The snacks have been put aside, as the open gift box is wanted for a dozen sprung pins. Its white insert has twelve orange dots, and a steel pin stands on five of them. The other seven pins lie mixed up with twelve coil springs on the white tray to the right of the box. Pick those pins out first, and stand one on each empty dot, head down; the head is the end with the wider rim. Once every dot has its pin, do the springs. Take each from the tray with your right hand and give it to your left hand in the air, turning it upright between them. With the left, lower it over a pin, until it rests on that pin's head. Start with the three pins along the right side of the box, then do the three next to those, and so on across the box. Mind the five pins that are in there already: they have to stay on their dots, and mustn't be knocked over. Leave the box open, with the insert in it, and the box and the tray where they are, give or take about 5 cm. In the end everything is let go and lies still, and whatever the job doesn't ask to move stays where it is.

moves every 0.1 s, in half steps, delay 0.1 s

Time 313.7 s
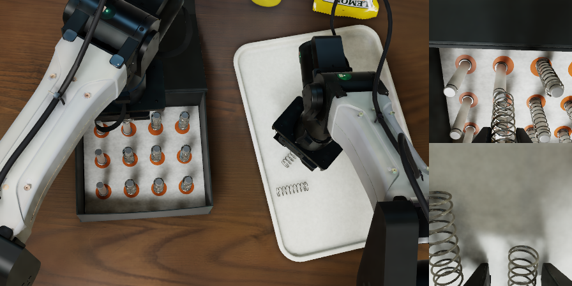C575 R555717304500600498575499433031 L487687309500600500600500508014

R504498501
R504498501
hold
hold
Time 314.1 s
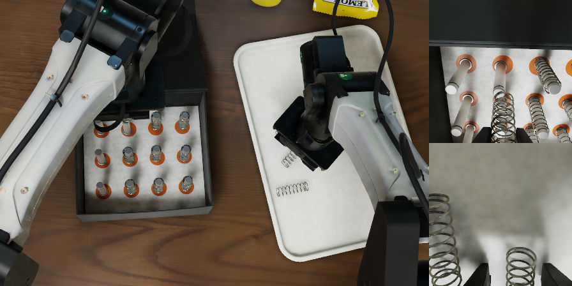C575 R556717304500600498574499433031 L487687309500600501600500508014

hold
hold
R499498502500500500470 L498502499
R499498502500500500470 L494506498
R499498502500500500487 L495508496
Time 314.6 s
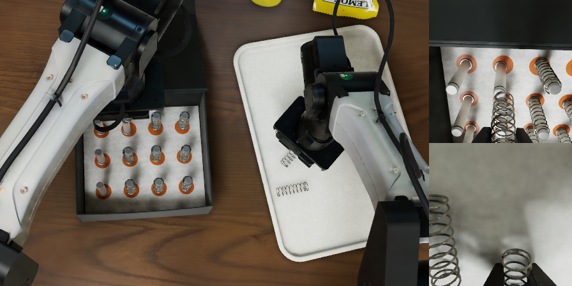C575 R556717304500600498574499433014 L487687309500600500600500508014

R499498502500500500487 L497508497
R499498502500500500487 L501506498
R499498504 L501506498
R500498504
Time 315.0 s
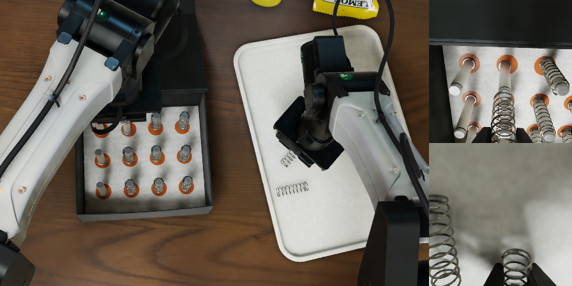C575 R556717304500600498574499433014 L486688308500600500600500508014

R500498504
hold
hold
hold
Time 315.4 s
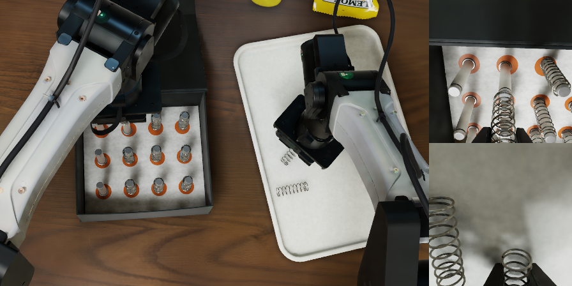C575 R556717304500600499574499433014 L486688308500600500600500508014

hold
hold
L502502501
L502504501
L501508498
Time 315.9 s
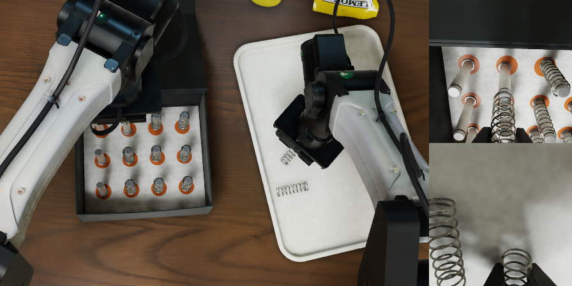C575 R556717304500600499574499433014 L486688308500600501600500508014

L501510498
L501510498
L503510499
L501508498
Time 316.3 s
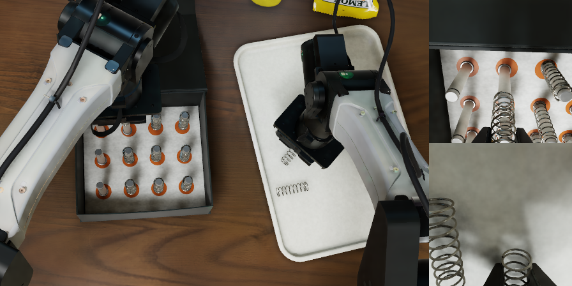C575 R556717304500600499574499433014 L486690308500600501600500508014

hold
hold
hold
hold
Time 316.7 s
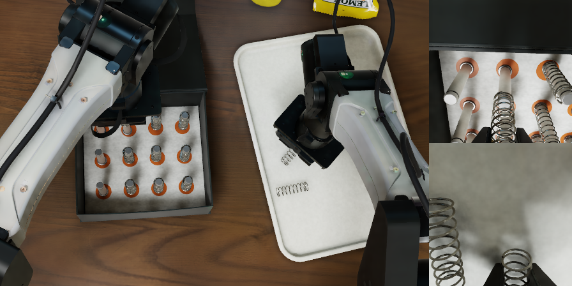C575 R556717304500600499574499433014 L486691308500600501600500508014

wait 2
R499492504504500501490 L503514499
R498482506506500500490 L503530499
R497456503504502501490 L501542496
R496428500501502503490 L500546496
R466398500496520533490 L500542496
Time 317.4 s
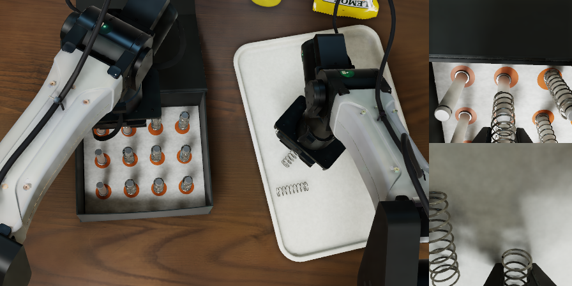C575 R556714302500600494574495433014 L486697309501600501600499508014

R434380500493540562490 L501540496
R400380497485558587490 L501532496
R376388494477568603490 L500526496
R362392489463568610490 L501518496
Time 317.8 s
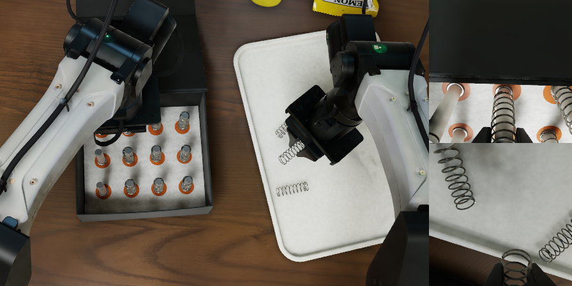C575 R548700300468594485556506418014 L486701308501600502600499508014

R360390486451566614490 L501512496
R360404490450554601490 L501508496497500501514
R365422494451544588490 L501508496497500501514
R388444495465530562490 L501508496497500501511
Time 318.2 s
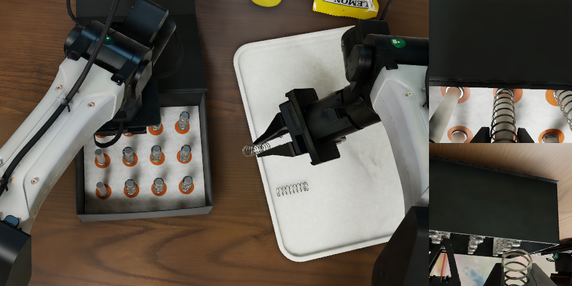C575 R531688297426565482527504404014 L486702308501600501600499508026

R406462487478518541490 L501506496
R438476489484512524490 L501484498
R462474487487508516490 L501464498
R478474491493506512490 L506430502
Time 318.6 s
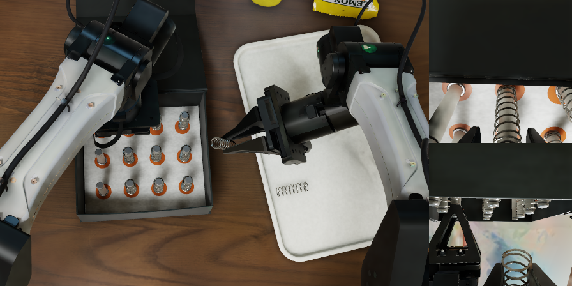C575 R521687297417553482520499402014 L485701307499600499600501508026

R480476490497504512490 L513408511507498494500
R482478491498502510490 L545398494510494469506
R483478489498502510490 L575394473512488447506
R484478492502502507490 L601384451509484426509
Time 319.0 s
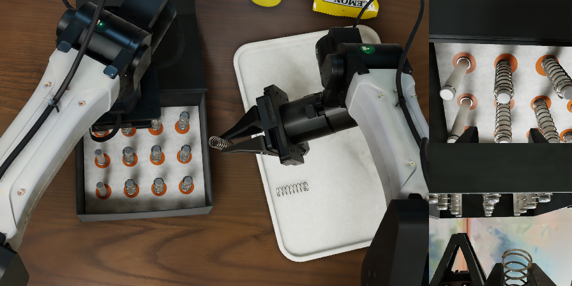C575 R520686297416551482519497402014 L488689307506600501599494510030

R490482494 L615384431504484418507
R494486498 L612408428496488434505
R498494499 L601430428488492454500
L579478451488494476500
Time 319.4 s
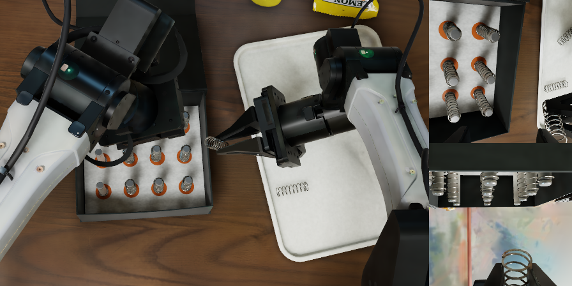C575 R519683296414549483518499402014 L506671298543590511589456514039

L560514474490494487500
L539534489491494494500
L529542496494496500500
L525544497494498500500
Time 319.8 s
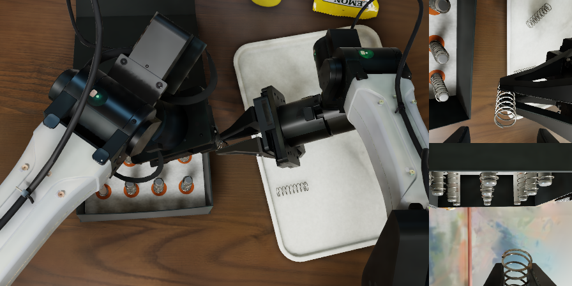C575 R519684296414549483518499402014 L514672296549587510585450516039

L524548499493500502500
L516544498492498503500
L511536498492500503500
L508528497492500503500
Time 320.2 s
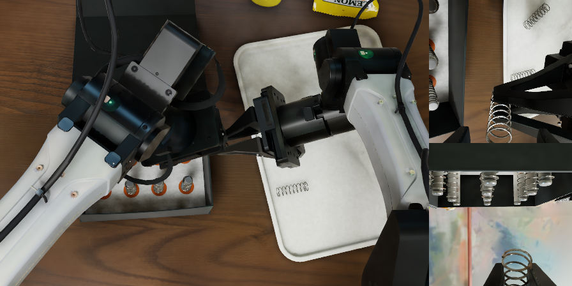C575 R519684296414549483518499402014 L516675296549586510585450516039

L507524498494500504500
L507524498494500504500
L507524498494500504500
L505518498
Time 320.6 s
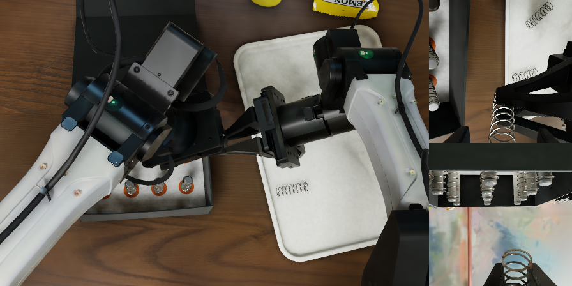C575 R519684296414549483518499402014 L516677295548587509585451517039

L503508499
hold
hold
hold
L501498503500500500461
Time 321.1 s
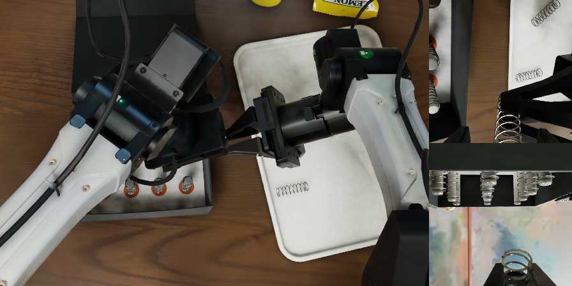C575 R519684296414549483518499402014 L516678295548588508586452518039

L501498503500500500461
L499500502502500501486
L499498502500500500487
L500500500500500500487
L499498502500500500487
R502500501500500500517
R504500501500500500517
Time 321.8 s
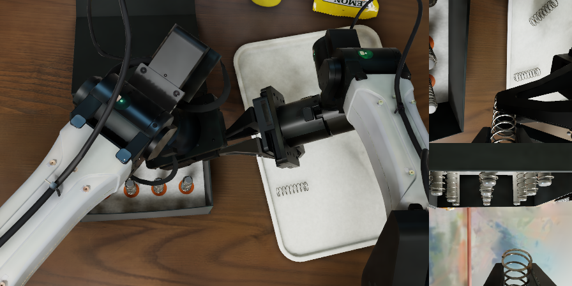C575 R519684296414549483519499402017 L517678295548587507586451518014

R524488505500500500514
R544478509 L501496503
R577494511512498470500 L475496497502502511490
R607524507521498442500 L452500490501504524490
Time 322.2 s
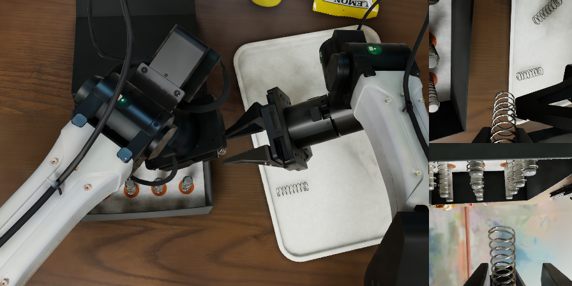C575 R523681295416551483518497402031 L516679294546589506587454519014

R617556486522496410500 L408502481501510546490
R620568474525496392500 L376502477503514563490
R622582462516500382500 L362502480506518567490
R624590456511504378500 L360502490509518564490
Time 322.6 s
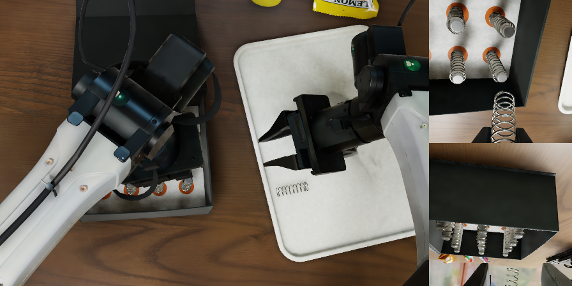C575 R539688293449586494522506403031 L500681286518598497597483515014

R611592464505506394500 L380506498512514541490
R600588470505508410500 L401510500512510524490
R574572482500508440500 L425512494508506512490
R549554485497506463500 L449512497507504505490
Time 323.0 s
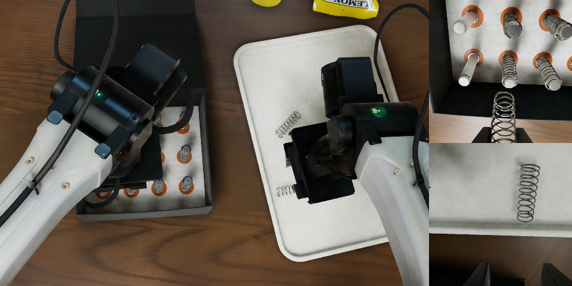C575 R552702288491600499523501403031 L485684285501600498599500510014

R529530496497506480500 L469506497506504502490
R517518496496504488500 L476500495
R510514495497502492500 L483494495
R508514497496502494500 L484490496
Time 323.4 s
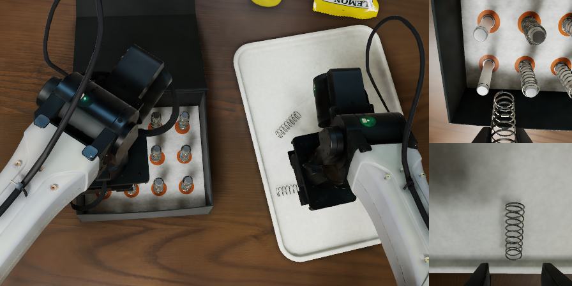C575 R554704288497600500522501402031 L483686285500600498600500509014

R506512496496502494500 L484490498
R506512496496502494500 L484492496
R504512495 L488492497
R503512497 L492496499
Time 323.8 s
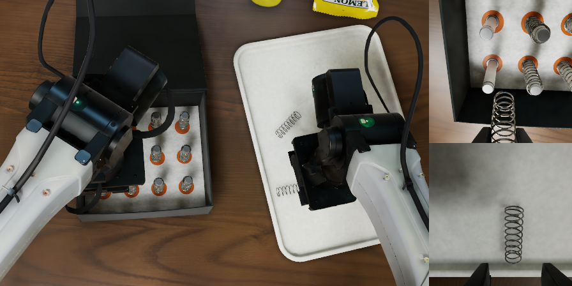C575 R555704287499600500521500402031 L481684285500600500600500509014

R501510496 L496500500
R501508498
R501506498
hold
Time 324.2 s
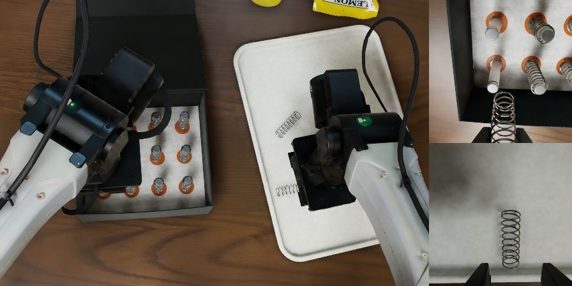C575 R555705287500600499521498402031 L481684285500600501600500508014

hold
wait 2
R501522503 L498504499
R502542505 L496508499
R503554499 L495508496
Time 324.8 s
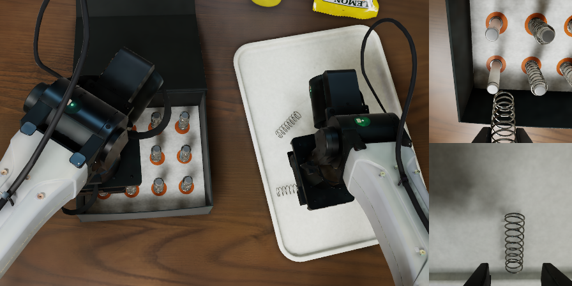C575 R555708288500600500521500402031 L481685285500600501600500509014

R504554495 L495508496
R504540495 L494506498
R503528497 L494506498
R503512497 L496504499
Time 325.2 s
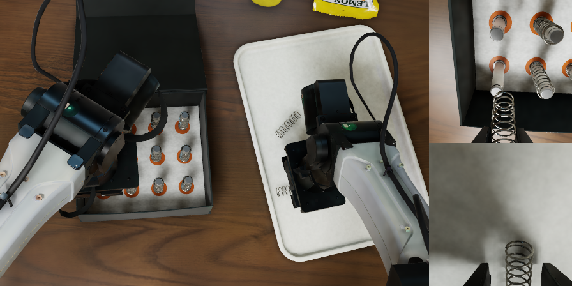C575 R555716288500600498521498402031 L480687285500600501600500509014

R503504499
hold
hold
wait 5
R502500501500500500470 L496502499
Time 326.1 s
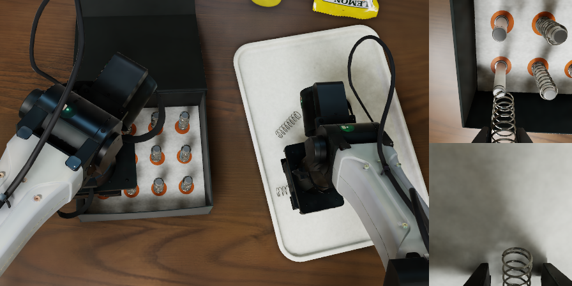C575 R555717287500600498521498402031 L479687284500600501600500508014

R499500502500500500470 L493504497
R499500502500500500488 L493506495
R500500500500500500488 L497506497
R499500502500500500488 L499506497
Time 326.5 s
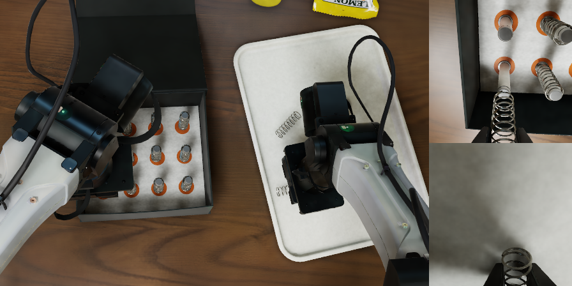C575 R555717287500600498521498402014 L478688284500600501600500509014

R499500502 L501506498
hold
hold
hold
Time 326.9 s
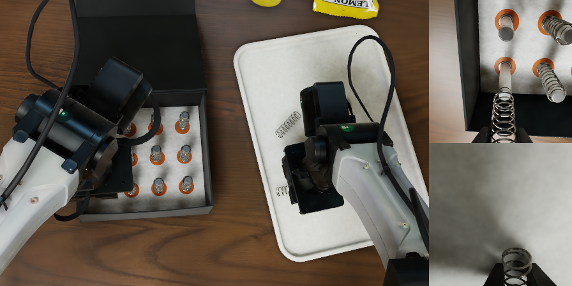C575 R555717287500600498521498402014 L478689284500600501600500509014

hold
L500502500
L500506500
L501508498
L501510498
L501510498
L500510500
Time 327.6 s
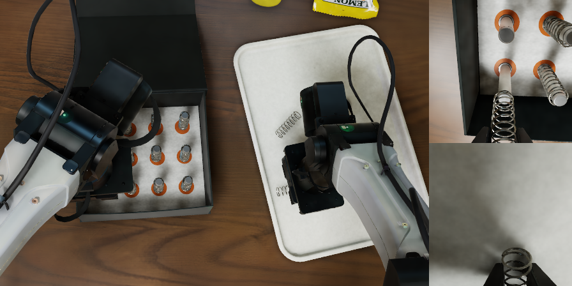C575 R555717287500600498521498402014 L478690284500600501600500509014

L501506498
hold
hold
hold
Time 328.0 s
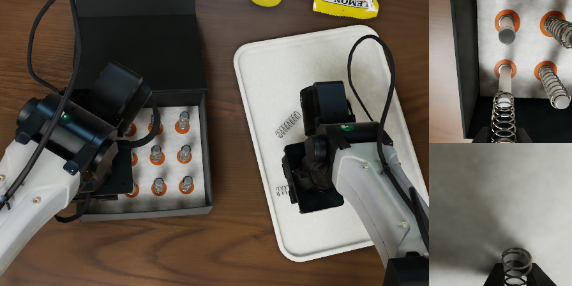C575 R555717288500600498521498402014 L478691284500600501600500509014

R500490504504500501490 L500516500
R500480506508500501490 L501532498
R498458506506500502490 L500544496
R499434504503500503490 L500548496
R468400515499500530490 L500546496
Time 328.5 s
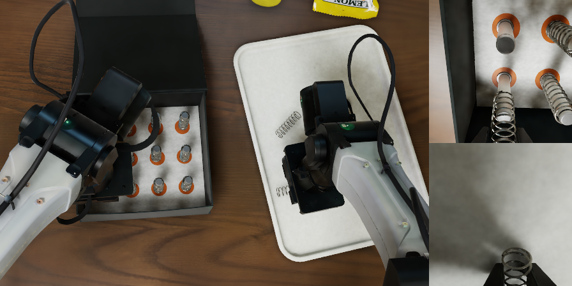C575 R555715286501600494521494402014 L478696284501600503600499508014

R440376528498502559490 L500548494
R406376543497504591490 L500542494495500502490
R380388543494504614490 L500538494492500503490
R364404539488504624490 L500530494492500503490
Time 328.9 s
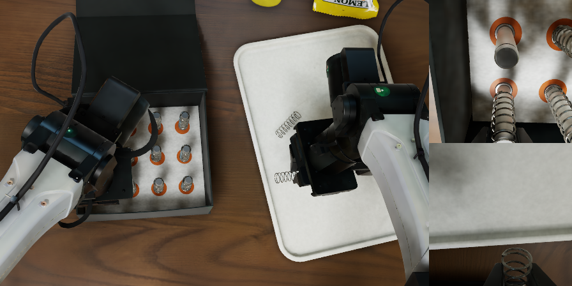C575 R547698291469594489520495402014 L478700284501600504600498508014

R358406534483504631490 L500526494492500503490
R364410530490504612490 L500522494492500503514
R373416528497506595490 L500520496492500503514
R400432514503506563490 L500520496492500503511
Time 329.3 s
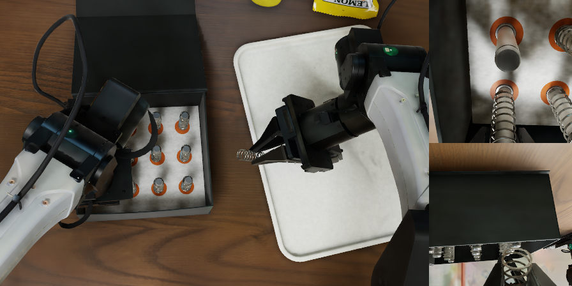C575 R529690295426564481520494402014 L478702284501600503600499508026

R419450505503504542490 L501514496
R446464500501504526490 L503482499
R471472493495506517490 L503452499
R482476491495506513490 L512418509504498495500
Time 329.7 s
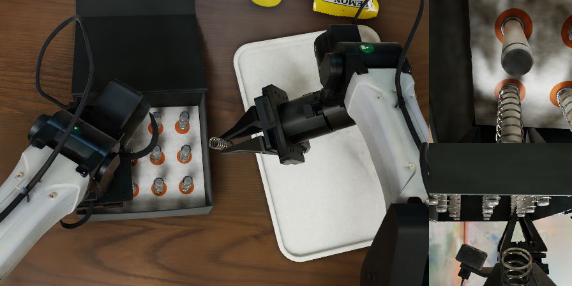C575 R520686297418554482521499402014 L477702282498600497600503508026

R487478490496504509490 L522394520509498488500
R486478492498504510490 L565382532514494465506
R488478493498502510490 L604378543519488441506
R490478494501502509490 L630376542515484424509
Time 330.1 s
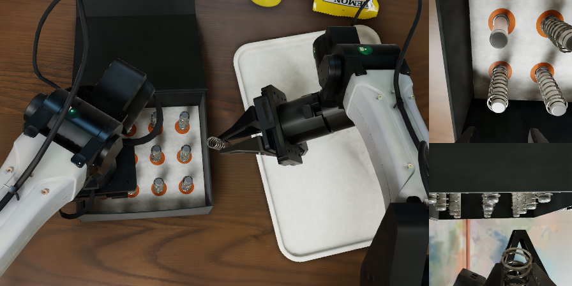C575 R520686296416552482519497402014 L483689286508600501599492510031

R491480494 L642374538511484416507
R496484494 L638380531505488431505
R498488499 L627390522500492446500
R500494500 L606440514498496467500
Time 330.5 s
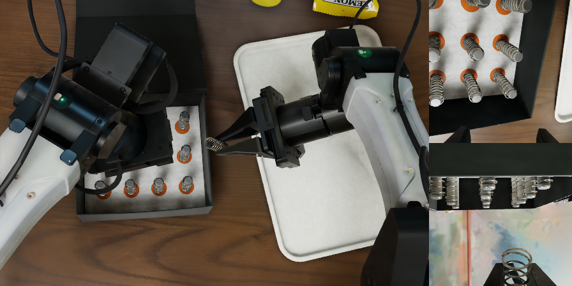C575 R519684296415549483519498402014 L503672294541591510589458515039

L580496505494496483500
L557526503495496491500
L544528502496498494500
L533528498
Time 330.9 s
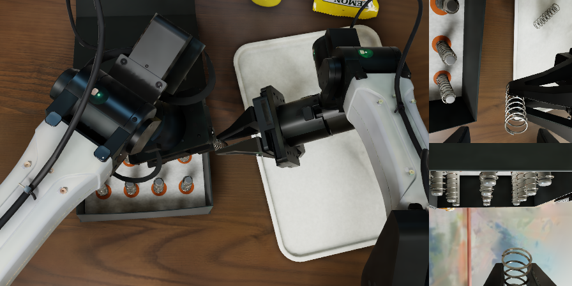C575 R519684296415549483519498402014 L513674296547588510586452516039

L526536493
L518526492
L513514490
L509504493
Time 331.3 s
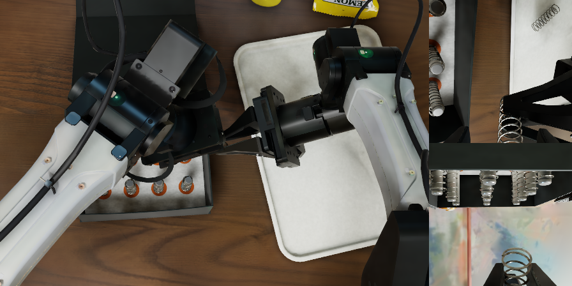C575 R519683296415549483519499402014 L515678296547588509586452518039

L509504493
L509504493
L509504493
L507504492
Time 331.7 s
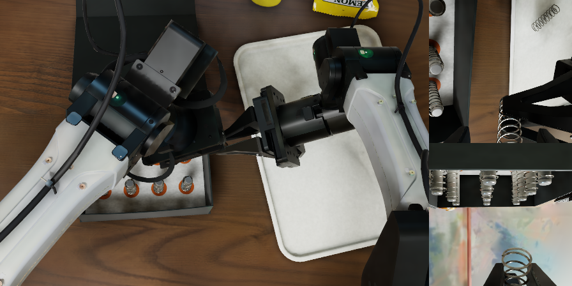C575 R519683296415549483519499402014 L516678296547588509586452518039

L507502494
L503502497
hold
hold
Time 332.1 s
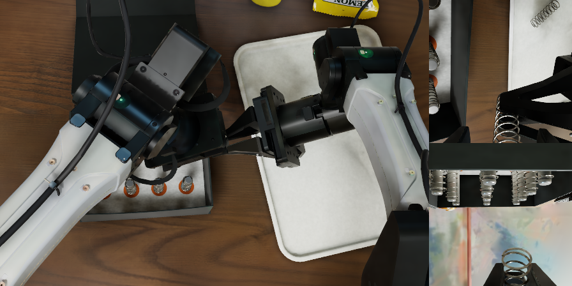C575 R519683296415549483519499402014 L516678295548588508586452518039

hold
L500500500500500500461
L500500500500500500461
L497500501500500500486
L497502501499500502487
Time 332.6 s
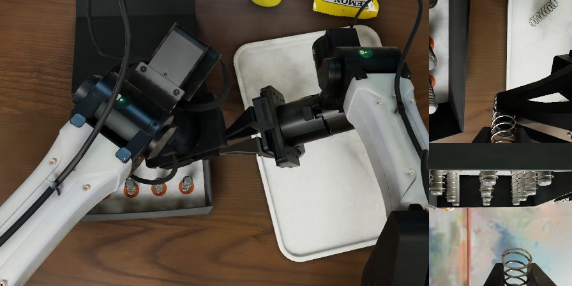C575 R519683296415549483519499402014 L517678295548587508585451518014

L497502501499500502487
L497502501502500501487
R502500501501500498517
R502500501501500498517
R526488506501500498513
R547476512 L499496502
R579494540526488472500 L474498505501502513490
